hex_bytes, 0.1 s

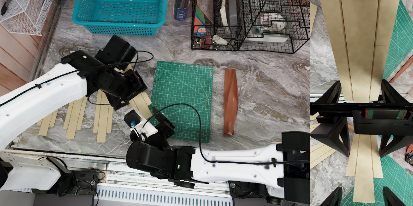R -48 609 191, -30 43 85, 81 -35 47, 62. L -84 605 260, 31 94 14, 82 -34 46, 63. Camera 721, -3 93 36, 100 4 0

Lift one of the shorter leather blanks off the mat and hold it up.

8008008008008008004DC800800800800800800BDA
